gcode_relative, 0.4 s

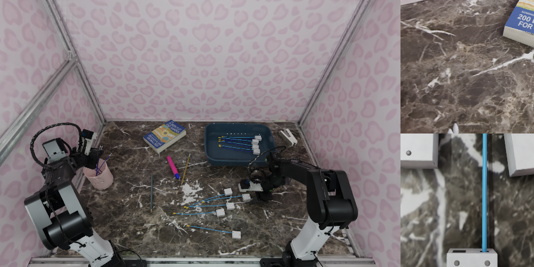R 272 -207 23, -6 52 -85, 99 11 -1, 55. L 412 442 157, 79 -28 -54, -34 -94 -1, 18. Camera -133 39 890, 66 -3 -75, -2 -100 3

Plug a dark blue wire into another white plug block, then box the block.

T1 G91 G1 X0.6 Y0.2 Z0.6 A0.0 B0.0 C0.0 S55.1
T2 G91 G1 X-0.1 Y0.0 Z-1.0 A-0.3 B0.0 C-0.3 S19.5
